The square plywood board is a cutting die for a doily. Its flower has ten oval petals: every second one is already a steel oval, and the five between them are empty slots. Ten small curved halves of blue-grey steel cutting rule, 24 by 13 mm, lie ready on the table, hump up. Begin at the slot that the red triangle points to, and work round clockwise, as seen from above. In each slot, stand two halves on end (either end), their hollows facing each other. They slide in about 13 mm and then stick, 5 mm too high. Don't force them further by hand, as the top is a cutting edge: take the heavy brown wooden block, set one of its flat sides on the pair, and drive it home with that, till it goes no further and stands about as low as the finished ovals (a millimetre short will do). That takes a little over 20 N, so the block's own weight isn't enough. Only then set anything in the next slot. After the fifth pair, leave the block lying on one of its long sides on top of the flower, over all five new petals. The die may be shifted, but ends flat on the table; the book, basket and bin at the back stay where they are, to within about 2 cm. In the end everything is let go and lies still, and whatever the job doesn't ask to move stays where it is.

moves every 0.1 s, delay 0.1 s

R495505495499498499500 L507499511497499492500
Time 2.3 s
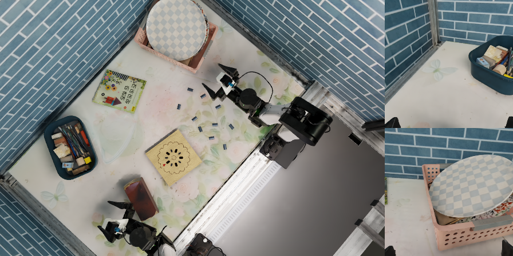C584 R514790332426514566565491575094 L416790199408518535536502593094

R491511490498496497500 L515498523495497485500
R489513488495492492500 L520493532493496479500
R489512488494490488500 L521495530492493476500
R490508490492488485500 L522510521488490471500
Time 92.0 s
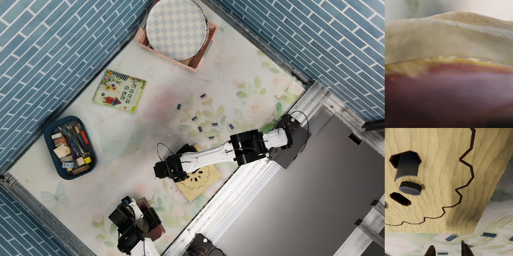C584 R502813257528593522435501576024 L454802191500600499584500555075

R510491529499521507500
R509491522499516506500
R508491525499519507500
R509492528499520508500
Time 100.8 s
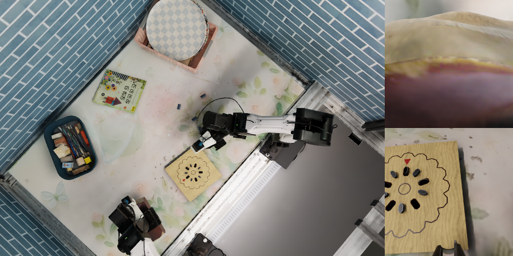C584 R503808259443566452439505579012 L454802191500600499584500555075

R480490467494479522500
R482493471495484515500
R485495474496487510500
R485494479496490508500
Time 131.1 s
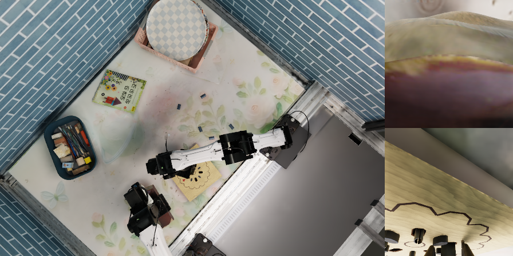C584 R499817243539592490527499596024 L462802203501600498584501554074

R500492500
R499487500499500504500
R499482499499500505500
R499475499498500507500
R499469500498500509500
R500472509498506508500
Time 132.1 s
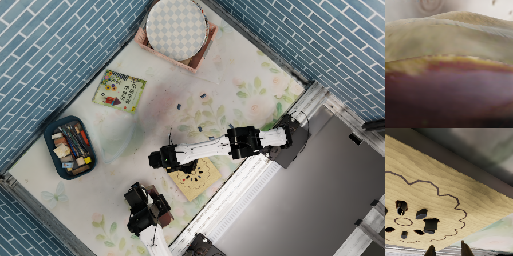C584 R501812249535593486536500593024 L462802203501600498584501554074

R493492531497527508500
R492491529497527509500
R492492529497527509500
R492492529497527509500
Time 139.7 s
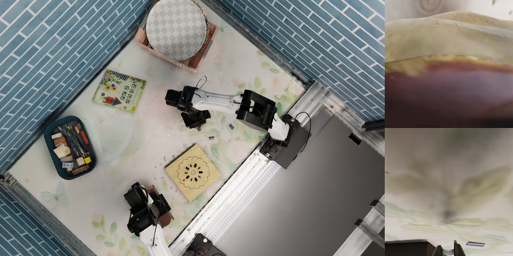C584 R502818283510592462592506538012 L462802203501600498584501554074

R500484501513493513500
R500480500516491516500
R497481500517490518500
R497485501518490518500
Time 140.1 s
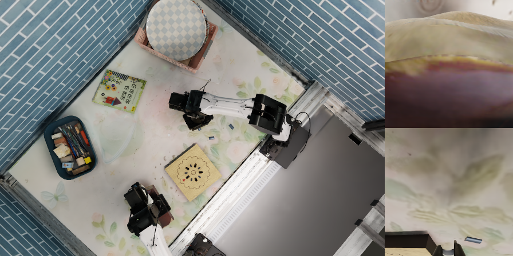C584 R502812283500596473589512544012 L462802203501600498584501554074

R497487500518490518500
R496487499518489519500
R494487496519489520500
R493488495519489520500
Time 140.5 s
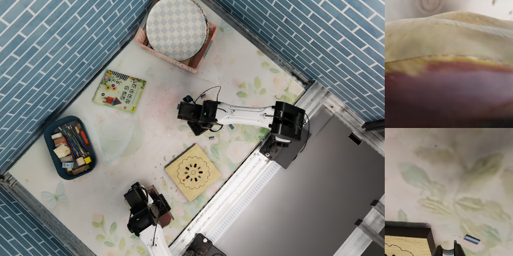C584 R503807281485598488582519555012 L462802203501600498584501554074

R493490492519488520500
R492491491519488520500
R492493489519488521500
R491493487519488521500
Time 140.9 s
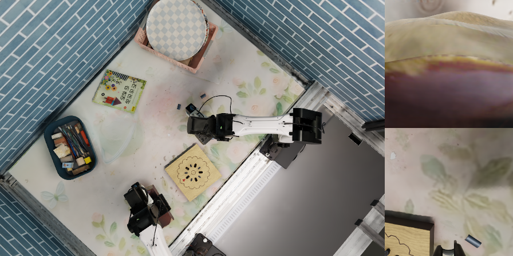C584 R505804276469595501570522568012 L462802203501600498584501554074

R490494485518488522500
R488494484518489523500
R488493483518490524500
R488492482517490525500
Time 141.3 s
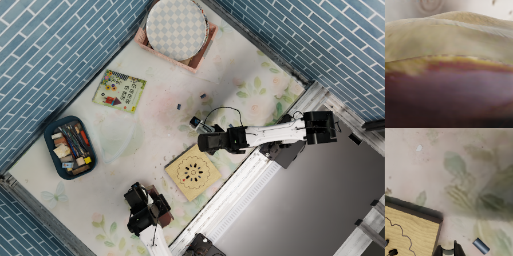C584 R506804269453587510556521580012 L462802203501600498584501554074

R488490480517491526500
R487488478516492527500
R487487475515493528500
R488485473514494529500
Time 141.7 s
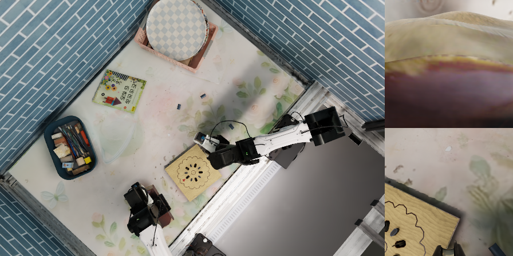C584 R506805260435575515540517590012 L462802203501600498584501554074

R489485470514495530500
R490485470512497529500
R490487478509499524500
R491492487507501516500
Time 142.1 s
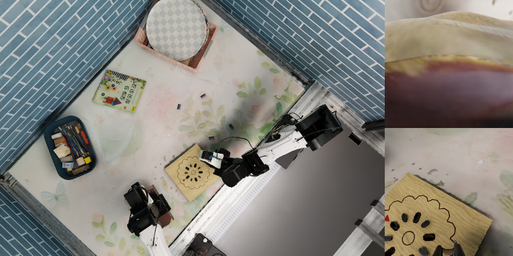C584 R506805249419557515526512596012 L462802203501600498584501554074

R492496492505501510500
R495502494504500505500
R497505492504499502500
R497504493503499502500
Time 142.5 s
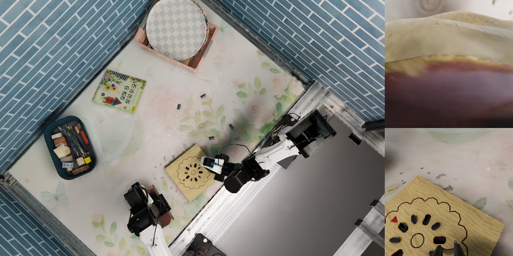C584 R505806245416551517525508597012 L462802203501600498584501554074

R496503493502499502500
R495501493502499502500
R495500492502499502500
R495501491502499502500
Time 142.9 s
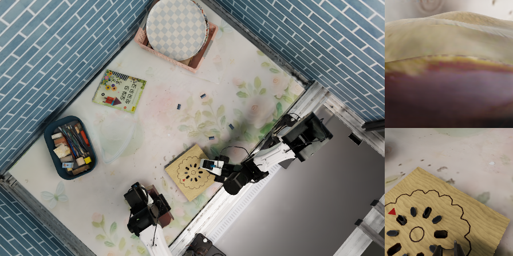C584 R505809244417553517523505597012 L462802203501600498584501554074

R496500493
R497499496501500503500
R497497498501500503500
R496496499500500503500
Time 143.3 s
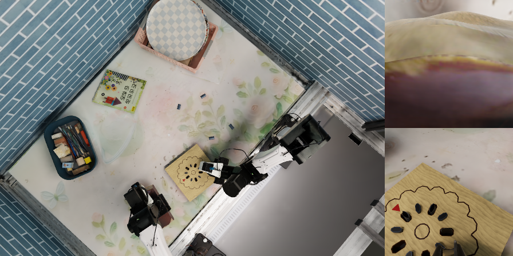C584 R505810242417554516522504598012 L462802203501600498584501554074

R496496499500501504500
R496496499500501504500
R497497499501501503500
R498498499
hold
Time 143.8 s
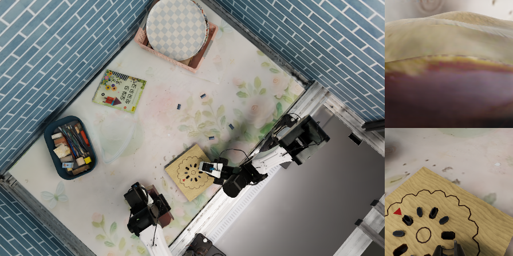C584 R504810242416551517522504597012 L462802203501600498584501554074

hold
hold
hold
hold
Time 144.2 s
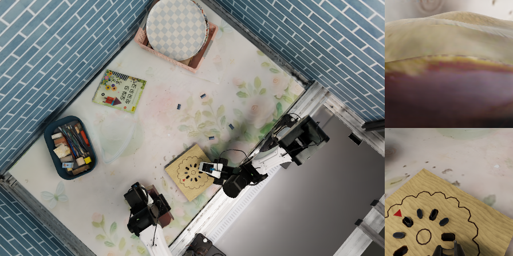C584 R504809242416551518523504597012 L462802203501600498584501554074

R496504500500500499500
R493507501501501498500
R491509501501502497500
R493506501
R495505503
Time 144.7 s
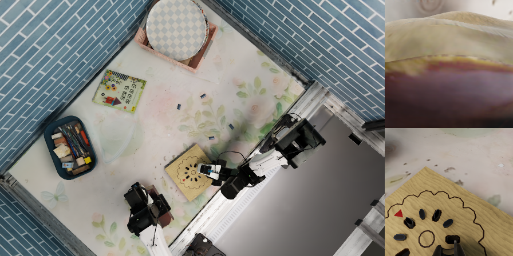C584 R502811241416551518523502597012 L462802203501600498584501554074

R498507504501501498500
R497507505
R495505504500502498500
R494502504
